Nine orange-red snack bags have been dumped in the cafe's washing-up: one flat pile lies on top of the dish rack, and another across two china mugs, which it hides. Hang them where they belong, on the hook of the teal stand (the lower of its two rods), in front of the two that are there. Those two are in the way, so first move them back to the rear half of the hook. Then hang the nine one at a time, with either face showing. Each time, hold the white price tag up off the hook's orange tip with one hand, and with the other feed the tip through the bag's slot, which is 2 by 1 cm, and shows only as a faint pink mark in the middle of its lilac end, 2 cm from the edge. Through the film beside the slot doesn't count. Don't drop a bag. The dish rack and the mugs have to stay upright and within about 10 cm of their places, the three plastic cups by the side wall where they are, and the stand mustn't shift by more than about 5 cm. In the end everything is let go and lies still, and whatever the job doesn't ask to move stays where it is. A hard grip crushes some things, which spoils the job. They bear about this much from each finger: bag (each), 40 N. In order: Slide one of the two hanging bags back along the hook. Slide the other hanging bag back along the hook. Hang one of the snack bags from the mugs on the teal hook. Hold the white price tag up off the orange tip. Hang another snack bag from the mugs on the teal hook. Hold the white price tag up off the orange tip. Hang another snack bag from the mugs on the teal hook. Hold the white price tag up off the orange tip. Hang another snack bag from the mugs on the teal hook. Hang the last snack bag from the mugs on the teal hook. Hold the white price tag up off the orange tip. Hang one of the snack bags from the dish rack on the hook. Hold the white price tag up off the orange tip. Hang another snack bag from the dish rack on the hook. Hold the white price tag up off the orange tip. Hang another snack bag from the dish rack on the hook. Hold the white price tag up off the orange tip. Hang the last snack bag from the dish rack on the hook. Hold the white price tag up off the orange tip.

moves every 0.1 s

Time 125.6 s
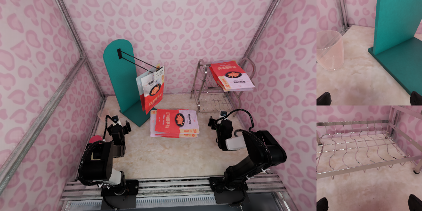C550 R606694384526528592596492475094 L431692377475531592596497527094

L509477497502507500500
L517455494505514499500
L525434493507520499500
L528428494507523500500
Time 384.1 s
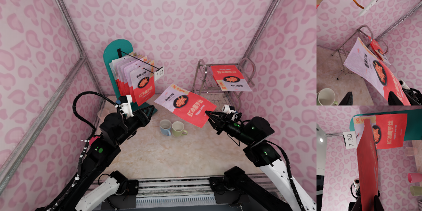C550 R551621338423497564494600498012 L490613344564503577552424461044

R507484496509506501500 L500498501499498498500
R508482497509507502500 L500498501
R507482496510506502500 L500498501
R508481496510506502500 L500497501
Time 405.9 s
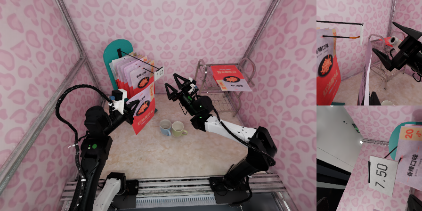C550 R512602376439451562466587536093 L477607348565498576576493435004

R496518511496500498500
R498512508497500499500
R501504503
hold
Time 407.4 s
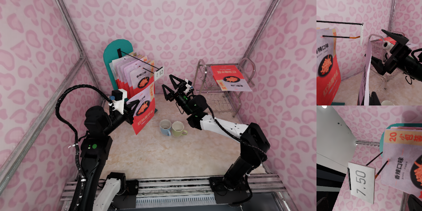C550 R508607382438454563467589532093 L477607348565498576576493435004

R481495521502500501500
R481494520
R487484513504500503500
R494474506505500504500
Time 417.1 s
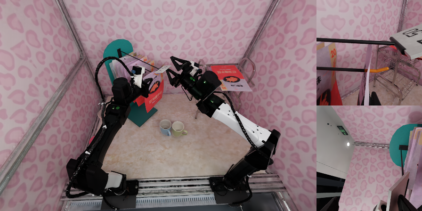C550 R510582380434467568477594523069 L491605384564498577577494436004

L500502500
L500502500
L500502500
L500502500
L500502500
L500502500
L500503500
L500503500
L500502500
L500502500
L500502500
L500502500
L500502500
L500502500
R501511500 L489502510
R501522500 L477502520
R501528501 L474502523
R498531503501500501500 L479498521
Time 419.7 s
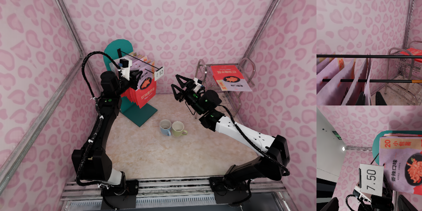C550 R520603376439470573480595522069 L476600394563491577577498436014

R553514495494514498500 L482521473490501500500
R539518498493511497500 L488523476489502500500
R538521498492511496500 L489524476488503500500
R541522497492511496500 L488530478486503500500
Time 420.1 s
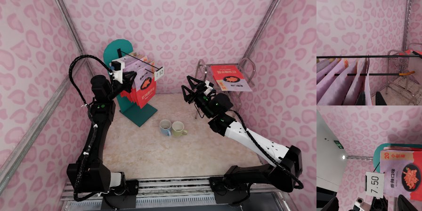C550 R532604374446473580482596521069 L470596385563488577578501437014

R548525496491513496500 L484535475485503500500
R539520496493511497500 L489535481484503499500
R538519495493511497500 L490534481484503499500
R540523496492511497500 L490536482483503498500
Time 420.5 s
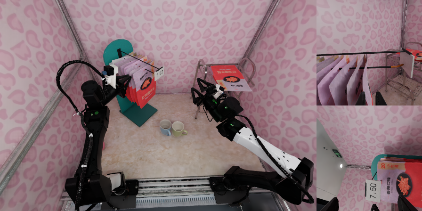C550 R544606372454476586485597519069 L465595376563487576577504437014

R547528496490513496500 L485540481482503498500
R538523496491510497500 L490538486482503498500
R537522495492510497500 L496536494482503497500
R539526495491510497500 L502537502482504496500
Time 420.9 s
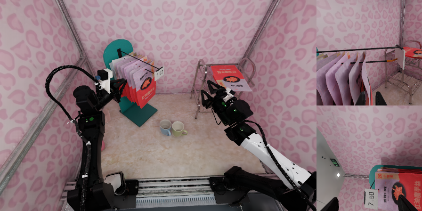C550 R557608370464479591488598517069 L461595370564487576577506437014

R545531495489512496500 L501538507481503496500
R535526495491509497500 L500538508482502496500
R534524496491509497500 L499536508482501496500
R536527498490509497500 L499536509482501496500
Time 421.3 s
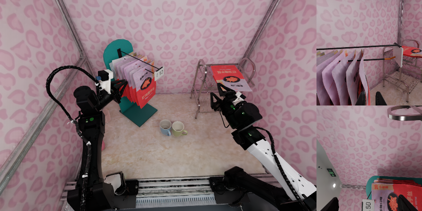C550 R569611369475483595491598515069 L462597370565489575576503435014

R543530499488511496500 L499533508483500496500
R529526498490507497500 L499527507486500497500
R528525499490507497500 L499521506489500498500
R531526503489509497500 L499515504492500498500
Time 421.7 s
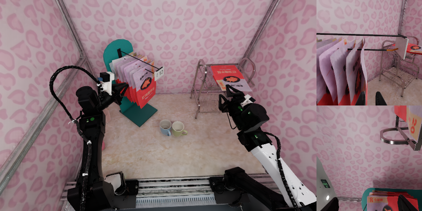C550 R581614369485489598494599510069 L462603372565495576576495435014

R538526504488511497500 L500510502495500499500
R542523506489513497500 L500505500
R541518508489513498500
R538513509490513498500
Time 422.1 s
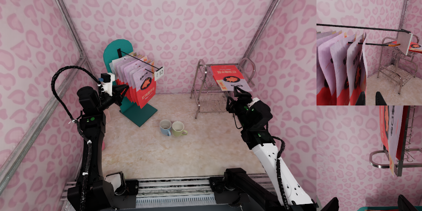C550 R595619372501498600496600502069 L461605372565498576576492435014

R535510510491513497494 L500498499
R532510510491512497494 L500497499
R530509508492511497488 L500497499
R528507506493511497488 L500497499
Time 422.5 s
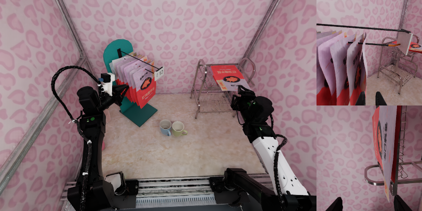C550 R604621376511505599496600495056 L461605372565498576576492435014

R524506503494509497488 L500497499
R518505501495508497488 L500498499
R516504500496507497488 L500498499
R515504500496506497491 L500498499
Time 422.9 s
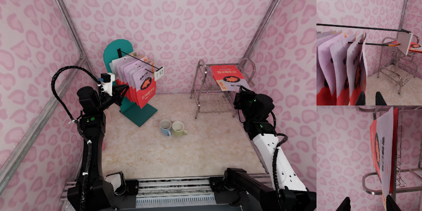C550 R608621378516508598497600493039 L461605372565498576576492435014

R516504500496506497500 L500498499
R516504500496507497500 L500498500
R515504500496506497500 L500498500
R514504500496506497500 L500498500
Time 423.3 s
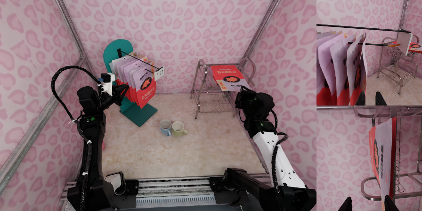C550 R611622379520509598497600491037 L461605372565498576576492435014

R512504499497505497500
R509503497497504497500
R508503497497504497500
R508503497497503497500
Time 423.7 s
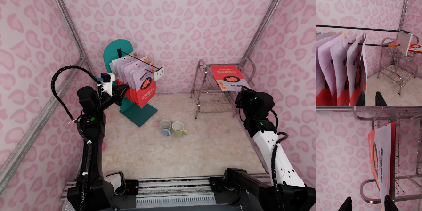C550 R612622379521510597498600490037 L461605372565497576576492435014

R507502497498503498500
R507502497498503498500
R505502497498502498500
R503501497
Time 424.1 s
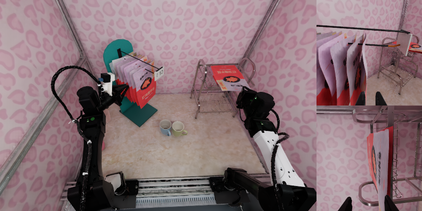C550 R613623379523511597499599489037 L461605372565497576576492435014

R502500498
R501499498
R500498499
R500498499
R499498499
R499498499
R499498499
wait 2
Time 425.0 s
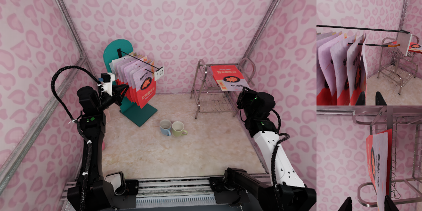C550 R614623378524512596500599488037 L461605372565497576576492435014

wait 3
R509505503498502501500
R516509505496504502500
R516510505496504502500
R515514507494503502500
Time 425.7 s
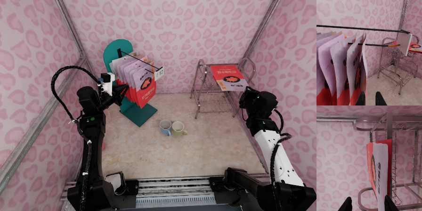C550 R618623378528513595499599487037 L461605372565497576576492435014

R513517508494502503500
R513516508494502503500
R510515508495501503500
R505512509496500503500
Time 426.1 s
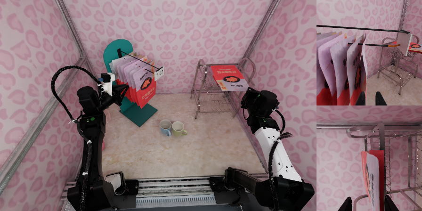C550 R622626380532517593498599483037 L461605372565497576576492435014

R502509511497499503500
R499507511497498502500
R499507512497498502500
R498507512497498502500
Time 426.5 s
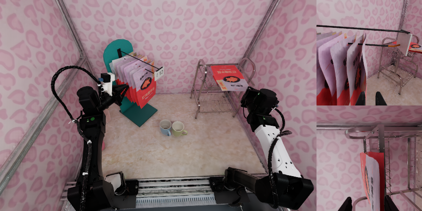C550 R623626382532518593497598482037 L461605372565497576576492435014

R498507512497497502500
R498508509498498502500
R498508506498498502500
R497508505498498502500
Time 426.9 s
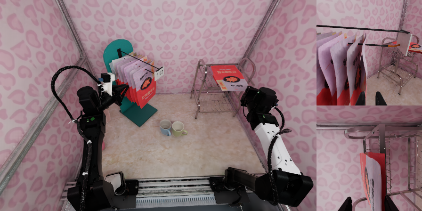C550 R623626383532519593497598481037 L461605372565497576576492435014

R498508505498498502500
R497507505498498502500
R497507504498498502500
R498505502
R499502501
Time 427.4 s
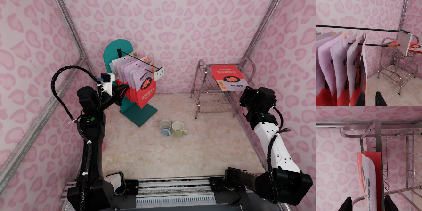C550 R623628384530521593496598479037 L461605372565497576576492435014

hold
hold
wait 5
R493500501500498500500
R486500503500496500500
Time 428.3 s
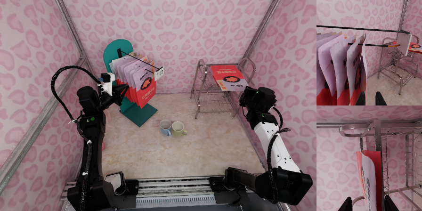C550 R622628384529521593496598479037 L461605372565497576576492435014

R481500505500495500500
R477499505500494500500
R486500509500496500500
R496500511
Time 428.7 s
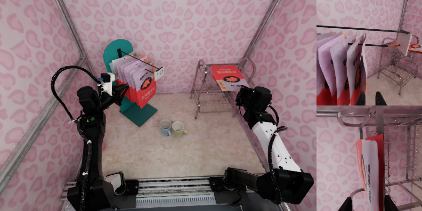C550 R616628386524521595497598479037 L461605372565497576576492435014

R502501510
R503500509500500500500
R503496507
R503494508501501500500
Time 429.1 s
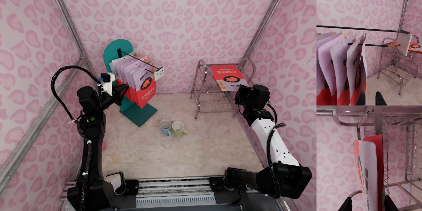C550 R617629390524523594496597477037 L461605372565497576576492435014

R503496507
R503498505
R502499502
R501499499506501498500
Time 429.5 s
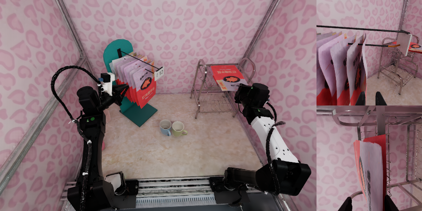C550 R617629391524523594496597477037 L461605372565497576576492435014

R501499498512501497500
R501501497517500495494
R501498495520500494494
R500487495518501495488
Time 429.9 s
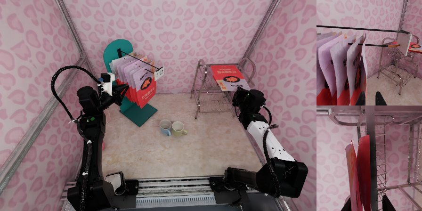C550 R617634392524515596498599485030 L461605372565497576576492435014

R501479495515501495488
R501482494510501496488
R501488494507501497488
R501494494505501497490
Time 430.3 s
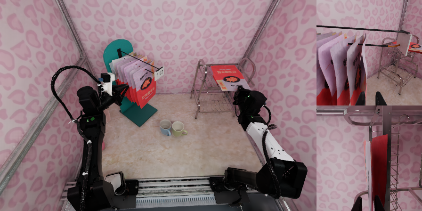C550 R617630392524506597499600494011 L461605372565497576576492435014

R501496494503501498493
R501496495502501498500
R501495497
R501496498
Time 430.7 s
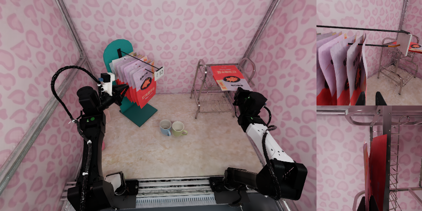C550 R617630391524505597501600495003 L461605372565497576576492435014

R501496498
R501496498
R501497499
R501497499
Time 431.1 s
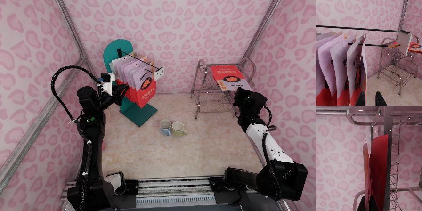C550 R617630391524504597501600496003 L461605372565497576576492435014

R501498500
R501498499
R501498500
R501498500
R501498500
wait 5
R500490498504500499500 L511502490503500504500
R500480497507500498500 L522505480505499507500
R500479497508500498500 L522505479506499508500
R499471495510500498500 L525510475506498509500
